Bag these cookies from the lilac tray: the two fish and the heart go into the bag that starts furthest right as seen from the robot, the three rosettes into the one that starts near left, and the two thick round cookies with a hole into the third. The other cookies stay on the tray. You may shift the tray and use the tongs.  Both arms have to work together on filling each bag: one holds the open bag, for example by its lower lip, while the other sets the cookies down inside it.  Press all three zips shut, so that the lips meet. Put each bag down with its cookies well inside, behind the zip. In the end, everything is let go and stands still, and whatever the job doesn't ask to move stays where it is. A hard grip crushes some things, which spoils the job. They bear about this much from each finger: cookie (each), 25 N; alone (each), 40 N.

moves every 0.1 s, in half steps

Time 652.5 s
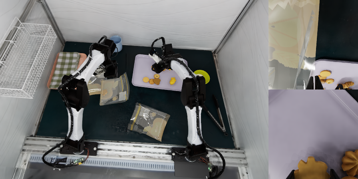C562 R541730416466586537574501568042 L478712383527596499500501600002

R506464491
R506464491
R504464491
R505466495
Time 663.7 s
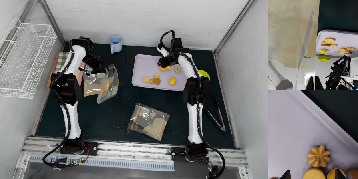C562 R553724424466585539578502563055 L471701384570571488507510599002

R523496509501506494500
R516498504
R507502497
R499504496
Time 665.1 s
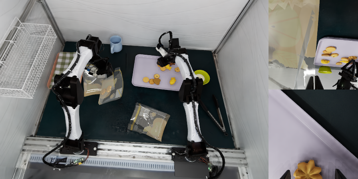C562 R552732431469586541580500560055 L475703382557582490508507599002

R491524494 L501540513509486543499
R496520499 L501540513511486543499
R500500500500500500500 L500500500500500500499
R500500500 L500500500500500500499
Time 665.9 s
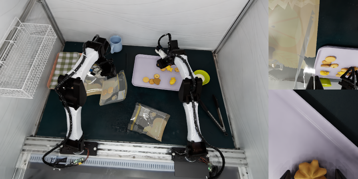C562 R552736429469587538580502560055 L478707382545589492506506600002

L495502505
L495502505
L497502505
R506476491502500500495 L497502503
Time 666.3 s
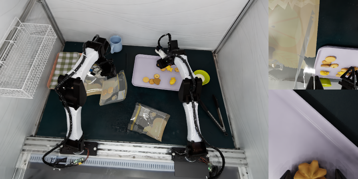C562 R552736429469587538580502560055 L478707382545589492506506600002

R512452482504500501495 L497502503
R517430471506498501504 L497500503
R518406467506498501506
R512408484512498501500
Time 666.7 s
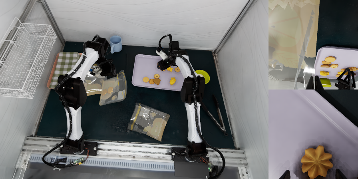C562 R553735425470589535580504560057 L478707382544589492506506600002

R508418500514498501500
R502442500512496501500
R500460500508496502500
R500462500508496502500
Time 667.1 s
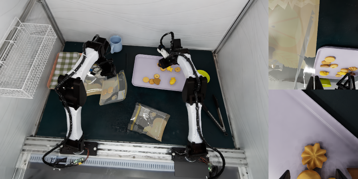C562 R554729425470588538580502560057 L478707382544589493506505600002

R500462500508496502500
R500464500508496502500
R499464504508498502500
R497474505508498502500
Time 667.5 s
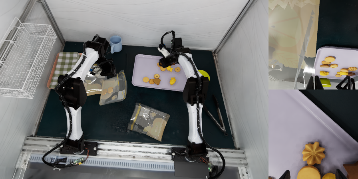C562 R555725424470587539580500560057 L478707382544589493506505600002

R497490503
R498504502
R498508500
R498506502
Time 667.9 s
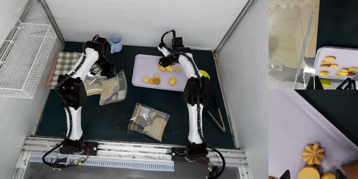C562 R554724425469586541579500561057 L478707382544589493506505600002

R500506500
R500506500
R500506500
R500506500
R500506500
R500506500
R500506500
R500506500
R500506500
R500506500
R500506500
R500506500
R491520512
R482536527
R478550532
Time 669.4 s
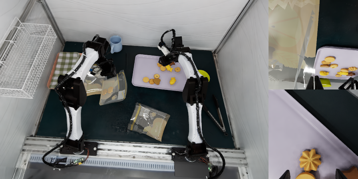C562 R554725429469584544579498561057 L478707382544589493506505600002

R480562524492502500500
R483562504490502500500
R487552493492500498500
R491542484492500498500
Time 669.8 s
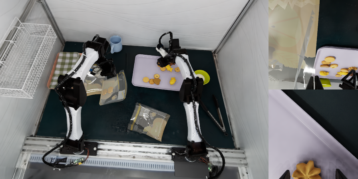C562 R553734430469586540579501561057 L478707382544589493506505600002

R494530490
R494506501
R492506498
R493504494498502500495
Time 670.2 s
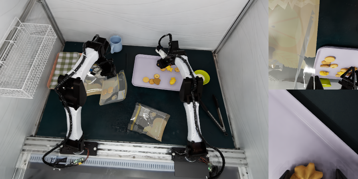C562 R553736431468585541579500561056 L478707382544589493506505600002

R494504492498502500495
R494504490496500499495
R494504490496500499495
R494504488496500499495
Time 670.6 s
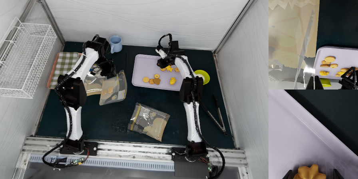C562 R553737431468585542579500561049 L478707382544589493506505600002

R494504488496500499495
R494504488
R496504489
R496504491
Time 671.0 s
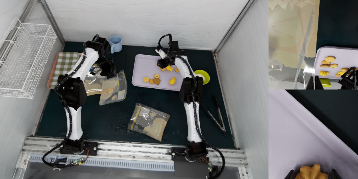C562 R552737431468585542579500561046 L478707382544589493506505600002

R498504491
R498504491
R499506494
R499508494
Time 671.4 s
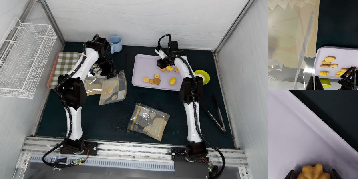C562 R552737430469585541579500561046 L478707382544589493506505600002

R501508494496500499495
R501508496496500499495
R501508496496500499495
R500506498498500500495
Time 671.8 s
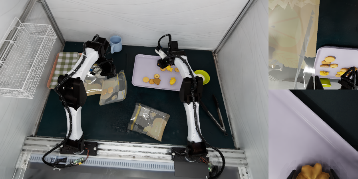C562 R552737430469586541579500561041 L478707382544589493506505600002

R500506498498500500495
R500506498
R500506500498500500507
R500506500
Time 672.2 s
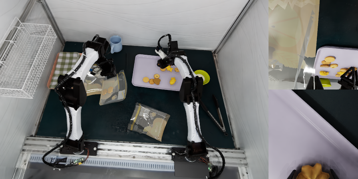C562 R552736429469586540579500561040 L478707382544589493506505600002

R502506500
R505506507
R504506509
R503504515
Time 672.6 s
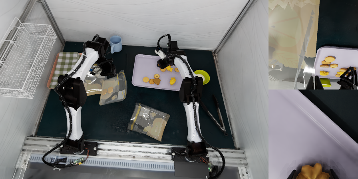C562 R551736429469587539579501561040 L478707382544589493506505600002

R499502520
R500480516
R503458507
R505448495
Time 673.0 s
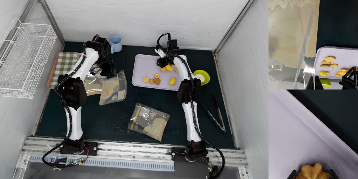C562 R551735431469587539579501561040 L478707382544589493506505600002

R506440491
R510444476
R511428470
R509410486514502501500
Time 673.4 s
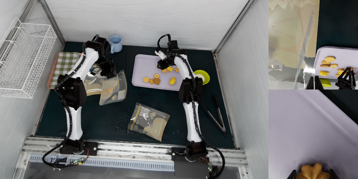C562 R552735424470590531579506561040 L478707382544589493506505600002

R506414512522502503500
R504424530524502503500
R504434530522502503500
R504438526520502502500
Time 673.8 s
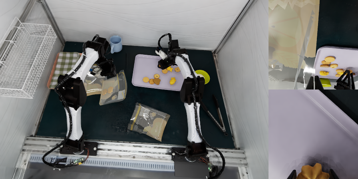C562 R552733423470590532579505561040 L478707382544589493506505600002

R504438526520502502500
R505440522518500502500
R502450517514500501500
R502472509508500500500
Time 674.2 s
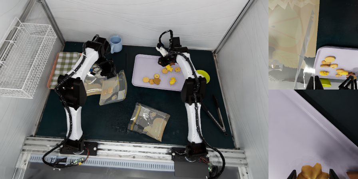C562 R552725426469586540579501561040 L478707382544589493506505600002

R500496502
R502508498
R503512497
R503512497
R501512496
R501510496
R501510496
R501510496
R501510496
R501510496
R501510496
R500508498
R500508498
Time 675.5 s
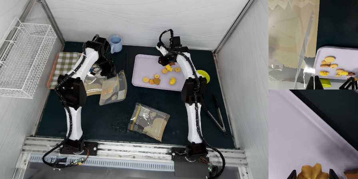C562 R552724426469586541579500561040 L478707382544589493506505600002

R498506498
R500506500
R500506500
R477478474501484496500
R452450448504470493500
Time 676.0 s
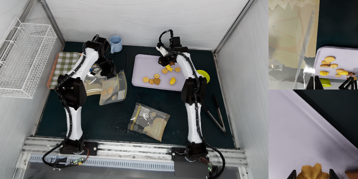C562 R552726425469587538578500562040 L478707382544589493506505600002

R433422423508458492500
R413384415516450491500
R428384447519460496500
R440398458519464498500
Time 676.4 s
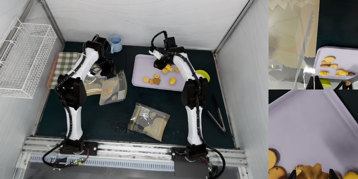C562 R540716413466588534564495577040 L478707382544589493506505600002

R449430454513468497500
R448444439507466495500
R444438430507464495500
R430426427511460496500
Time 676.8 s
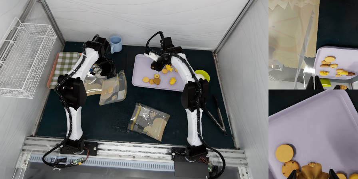C562 R534711406465589530552491585040 L478707382544589493506505600002

R430422427513460497500
R435426426511462496500
R441430427511464496500
R443436427509464496500
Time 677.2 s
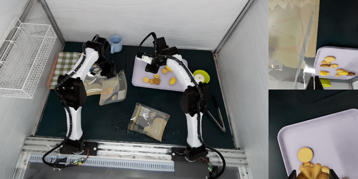C562 R524703396462588527535486593040 L478707382544589493506505600002

R444440424507464495500
R443438426508464494500
R445436426510464494500
R447432424512464494500
